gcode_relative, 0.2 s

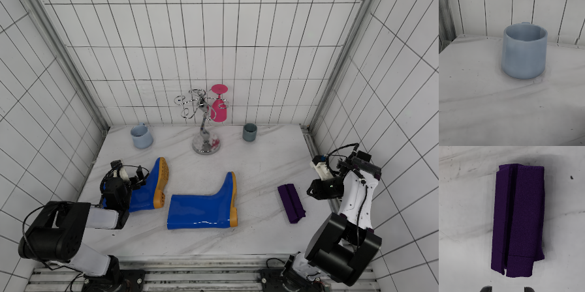R 254 -398 167, 31 28 -91, 20 -95 -22, 19. L 386 322 116, 95 19 -23, 20 -98 4, 93. Camera -122 -60 882, 64 0 -77, -1 -100 0

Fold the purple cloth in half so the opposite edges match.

T1 G91 G1 X0.0 Y0.0 Z0.0 A0.0 B0.0 C0.0 S18.8
